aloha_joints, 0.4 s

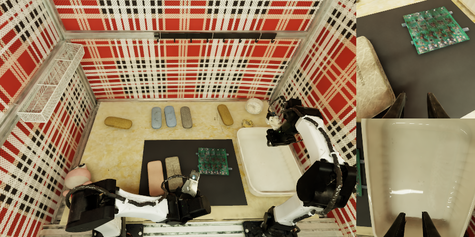R joints -13 92 86 -74 -2 -17, 314 -361 174, 16 2 -99, 9 -100 0, 20. L joints -82 86 39 -10 -43 -46, 155 1 80, 71 -31 -63, -40 -92 0, 29. Camera -128 80 895, 64 -3 -77, -2 -100 1
[-1.430, 1.499, 0.685, -0.183, -0.750, -0.803, 0.32, -0.218, 1.612, 1.493, -1.299, -0.043, -0.305, 0.21]

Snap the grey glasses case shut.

[-1.437, 1.525, 0.668, -0.151, -0.791, -0.807, 0.33, -0.218, 1.612, 1.493, -1.299, -0.043, -0.305, 0.22]
